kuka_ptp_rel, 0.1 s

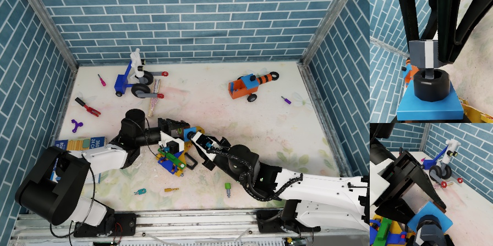R joints 60 68 25 29 17 -16, 224 -8 182, 71 66 -23, 70 -64 33, 28. L joints -26 87 30 37 48 69, 273 30 148, 24 -94 -23, -62 3 -79, 48. Camera -100 31 833, 51 0 -86, -2 -100 -1

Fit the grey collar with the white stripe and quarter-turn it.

R: PTP_REL {A1 0.00, A2 0.00, A3 0.01, A4 -0.05, A5 0.00, A6 0.00}
R: GRIP(14.4)
L: PTP_REL {A1 -0.16, A2 -0.12, A3 -0.24, A4 0.03, A5 -0.04, A6 -0.10}
L: GRIP(33.9)
